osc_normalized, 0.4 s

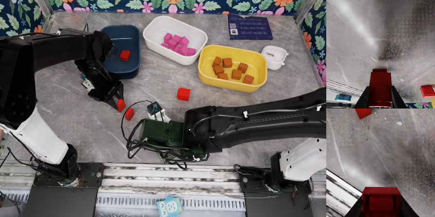R 86 16 82, 33 22 -92, 56 -83 0, 47. L 228 182 60, -19 -33 -93, 87 -48 -1, 31. Camera -133 20 693, 48 2 -88, 3 -100 0

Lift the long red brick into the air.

[0.011, -0.002, 0.005, 0.000, 0.000, -0.006, 0.26, 0.000, 0.005, 0.000, 0.000, 0.000, 0.000, 0.61]
